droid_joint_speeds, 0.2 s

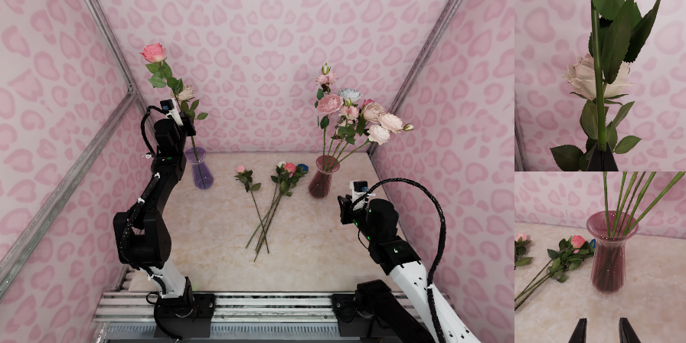R joints 11 40 33 -14 1 0, 293 -253 240, 91 16 -37, 17 -99 0, 25. L joints 2 99 86 17 -1 -6, 557 330 412, 100 6 6, 5 -99 10, 1. Camera -117 43 885, 64 1 -77, 0 -100 -2

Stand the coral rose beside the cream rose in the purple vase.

[0.00, 0.00, 0.00, 0.00, 0.00, 0.00, 0.72, 0.00, 0.09, -0.63, 0.62, -0.01, -0.07, 1.00]
